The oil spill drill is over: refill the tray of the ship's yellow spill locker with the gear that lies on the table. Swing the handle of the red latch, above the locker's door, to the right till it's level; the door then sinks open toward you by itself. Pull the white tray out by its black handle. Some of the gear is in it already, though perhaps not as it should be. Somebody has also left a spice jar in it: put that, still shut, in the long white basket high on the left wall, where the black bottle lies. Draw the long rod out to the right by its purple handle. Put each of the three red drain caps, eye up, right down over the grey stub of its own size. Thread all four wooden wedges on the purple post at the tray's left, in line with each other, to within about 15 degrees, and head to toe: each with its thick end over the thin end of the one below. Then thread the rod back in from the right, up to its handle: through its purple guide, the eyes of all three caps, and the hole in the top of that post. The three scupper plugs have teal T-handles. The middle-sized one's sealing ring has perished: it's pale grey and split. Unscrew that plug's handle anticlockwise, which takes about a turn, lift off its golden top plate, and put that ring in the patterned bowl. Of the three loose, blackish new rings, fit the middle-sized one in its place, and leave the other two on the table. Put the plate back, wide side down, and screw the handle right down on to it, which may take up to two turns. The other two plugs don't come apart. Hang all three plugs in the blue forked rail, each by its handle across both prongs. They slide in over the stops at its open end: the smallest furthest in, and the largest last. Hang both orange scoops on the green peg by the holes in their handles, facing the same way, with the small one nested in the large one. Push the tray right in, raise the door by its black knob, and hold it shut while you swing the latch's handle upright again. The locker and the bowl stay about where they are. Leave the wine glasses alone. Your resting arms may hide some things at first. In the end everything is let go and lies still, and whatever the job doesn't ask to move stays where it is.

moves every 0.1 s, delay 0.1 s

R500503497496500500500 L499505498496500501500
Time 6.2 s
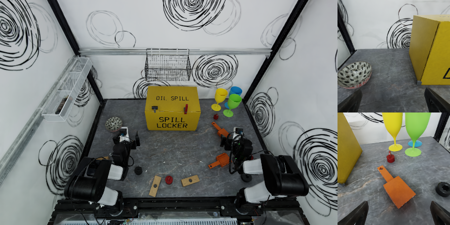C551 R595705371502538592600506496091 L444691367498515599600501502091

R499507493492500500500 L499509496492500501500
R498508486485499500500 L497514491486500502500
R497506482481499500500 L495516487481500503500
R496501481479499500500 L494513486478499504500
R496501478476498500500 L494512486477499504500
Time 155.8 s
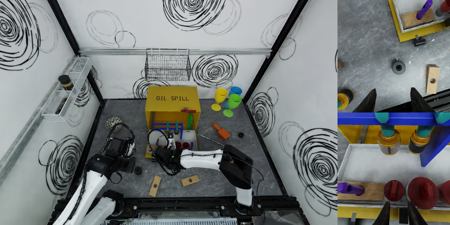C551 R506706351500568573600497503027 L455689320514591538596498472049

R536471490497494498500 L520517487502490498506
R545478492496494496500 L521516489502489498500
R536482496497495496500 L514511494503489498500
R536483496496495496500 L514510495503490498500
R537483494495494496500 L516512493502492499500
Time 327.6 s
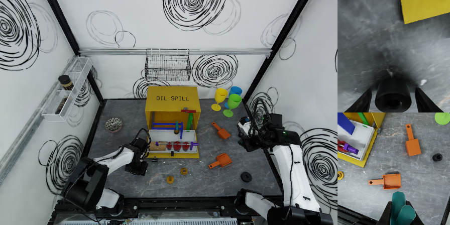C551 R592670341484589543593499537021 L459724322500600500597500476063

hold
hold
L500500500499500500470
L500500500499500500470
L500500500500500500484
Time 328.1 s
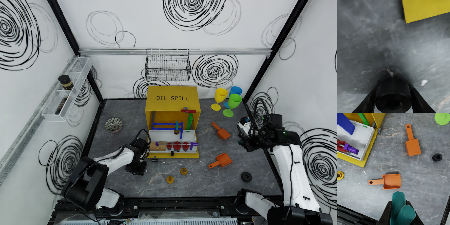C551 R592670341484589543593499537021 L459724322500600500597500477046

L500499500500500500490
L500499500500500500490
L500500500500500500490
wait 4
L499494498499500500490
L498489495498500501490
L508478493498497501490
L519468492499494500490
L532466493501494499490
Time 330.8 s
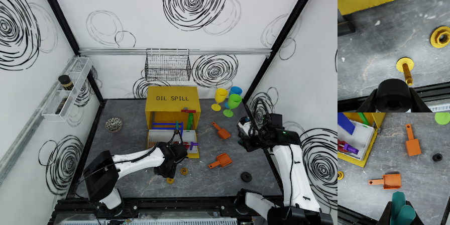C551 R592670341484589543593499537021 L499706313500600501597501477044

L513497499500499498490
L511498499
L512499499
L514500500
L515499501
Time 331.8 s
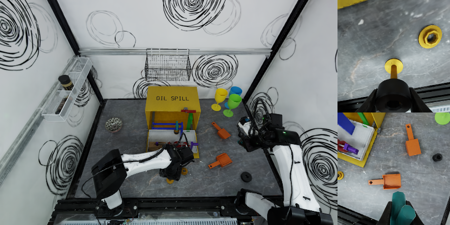C551 R592670341484589543593499537021 L505708311499600501597501477044

L504498501
L504498501
L504498501
L504498501
L504497501
L503497501
L502498501
hold
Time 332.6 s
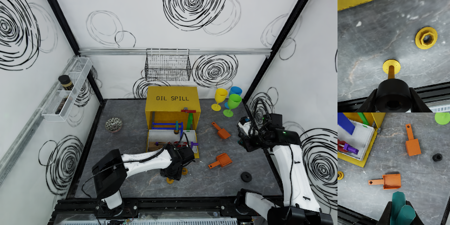C551 R592670341484589543593499537021 L506708312501600501597500477044

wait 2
L497500498498500501490
L494500496
L494500496497500501490
L494500496497500501490
L494500496
L495500496
L495500496
L495500496
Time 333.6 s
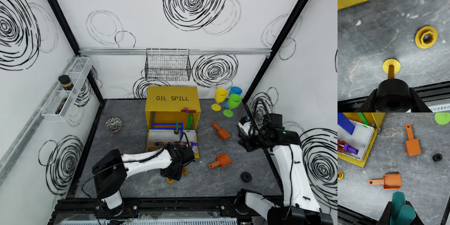C551 R592670341484589543593499537021 L506708311500600500597500477044

L496500497
L496500498
L497500499
L497500499
L498500499
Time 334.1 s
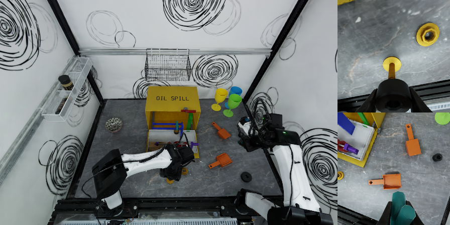C551 R592670341484589543593499537021 L505708310500600499597500477044

L498500499
hold
hold
hold
hold
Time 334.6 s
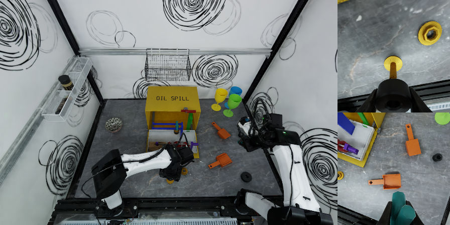C551 R592670341484589543593499537021 L505708310500600498597500477044

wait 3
L500501501
L500502502
L501503502
L502504503501500499490
L502506502
L502507502
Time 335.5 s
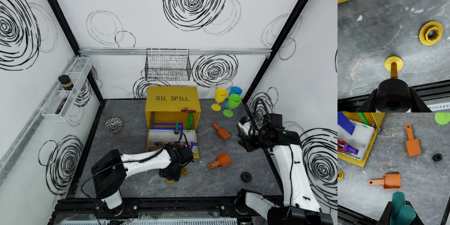C551 R592670341484589543593499537021 L504708310499600498597500477044

L503506503
L504506503
L504506503
L503508503
L504509503
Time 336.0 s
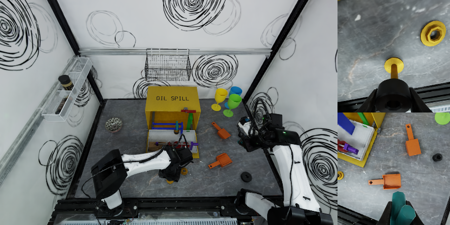C551 R592670341484589543593499537021 L504710310500600499597500477044

L504511503
L504513503
L503515503
L503516503
L502517502
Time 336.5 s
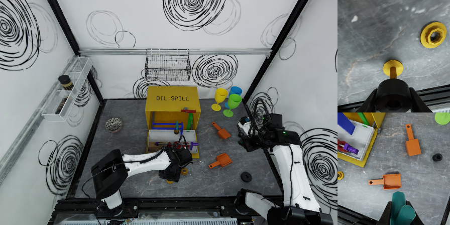C551 R592670341484589543593499537021 L504712310502600499597498477044

L502515502
L502515502
L503515503
L502517502
L502518502
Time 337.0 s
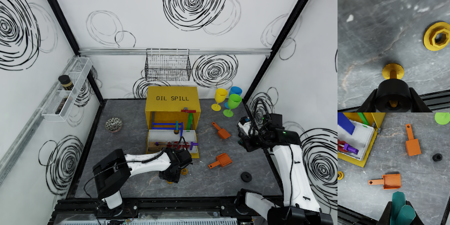C551 R592670341484589543593499537021 L504715310502600499597498477044

L502516502
L502515502
L502515502
L502517502
L501518502
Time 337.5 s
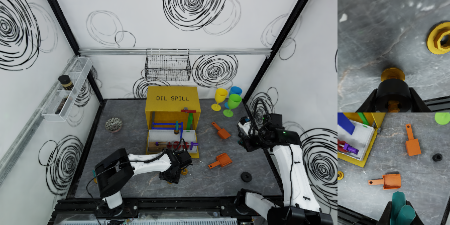C551 R592670341484589543593499537021 L505718310502600499597498477044

L501515502
L501514502
L500514501
L500513501
L500511501
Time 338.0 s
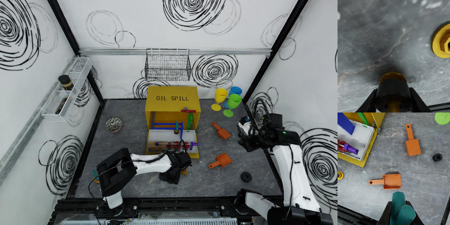C551 R592670341484589543593499537021 L504721310502600499597498477044

L501509502
L500509501
L500509501
L500507501
L500504501
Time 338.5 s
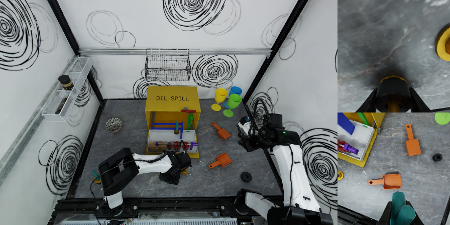C551 R592670341484589543593499537021 L504723310501600499597499477044

L500503501
L499503501
L499500500
L500498500
L500498500500500500523
L501498501500500500524
L501498501500500500516
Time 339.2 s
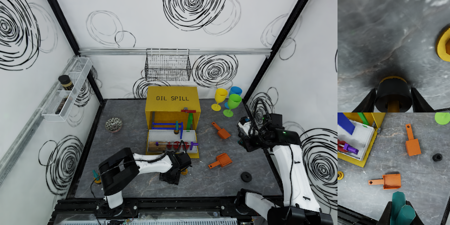C551 R592670341484589543593499537021 L505723310501600499597499477058

L501498501
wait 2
L500495500
L498491499
L495481497499500502500
L492471496498500503500
L493454496498500503500
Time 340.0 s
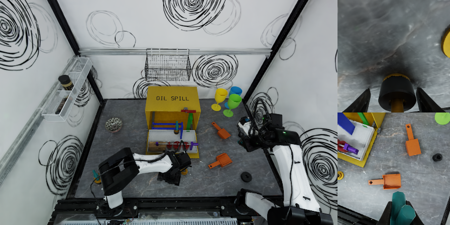C551 R592670341484589543593499537021 L503722310498600497597501477066

L492442496499500503500
L504449503500500501485
L514462509501501499485
L523474514502501498492
L517486511
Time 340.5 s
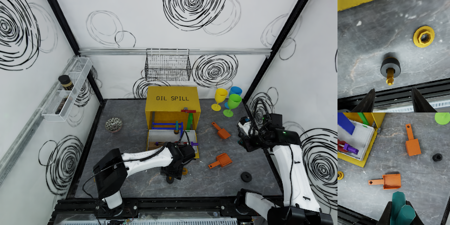C551 R592670341484589543593499537021 L506706312500600498597500477052

L520499513
L521507515500500501500
L522508515
L520509514
L520507512
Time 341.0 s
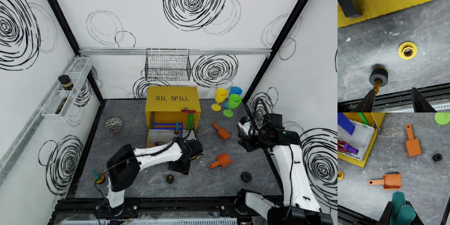C551 R592670341484589543593499537021 L516706317499600498597500476052

L520506512502501498500
L516504510502501498500
L513504509
L511504508
L511505508
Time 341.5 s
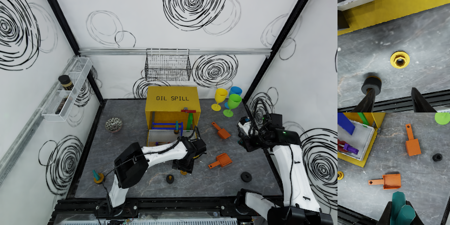C551 R592670341484589543593499537021 L521709320500600498597500475052

L511506508
L511505507
L510504507
L509504507
L507502506
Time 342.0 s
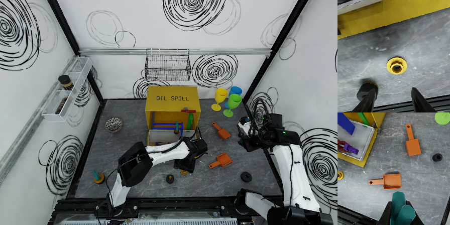C551 R592670341484589543593499537021 L523711321500600498597500475052

L506501505
L505499504
L505499504
L505499504
L505499504
L504499503
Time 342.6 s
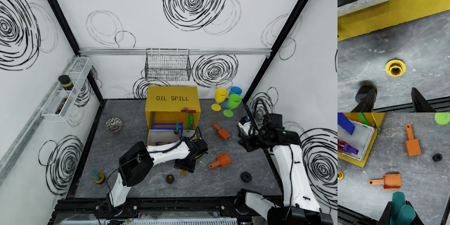C551 R592670341484589543593499537021 L524712322500600499597499475052

L502500502
hold
hold
hold
hold
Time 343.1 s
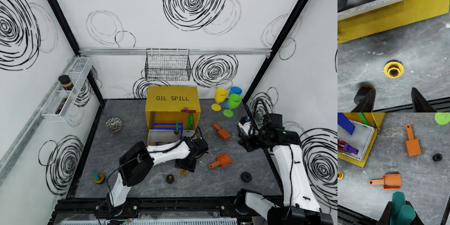C551 R592670341484589543593499537021 L524712323501600500597499475052

hold
L502504500
L503508501
L504515501
L505518501501499500500
L504518501
L501518499
L497517497
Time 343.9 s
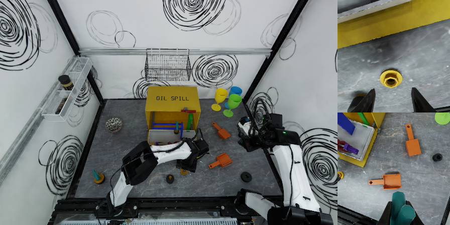C551 R592670341484589543593499537021 L526717324502600501597499475052

L495516496
L495515496
L495513496
L493512495498499502500
L491512494498499503500
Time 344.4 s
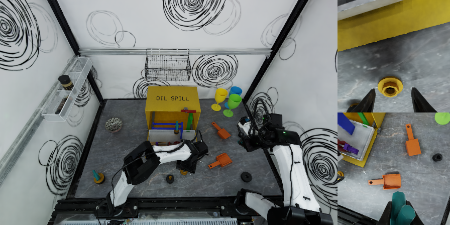C551 R592670341484589543593499537021 L526720324502600501597498475052

L492511494498499503500
L493509494498499503500
L493507495498499503500
L493506495498499502500
L494505495
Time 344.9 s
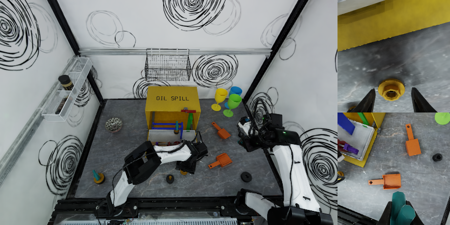C551 R592670341484589543593499537021 L526722324501600501597499475052

L495505495
L495504495
L497502496
L498501497
hold
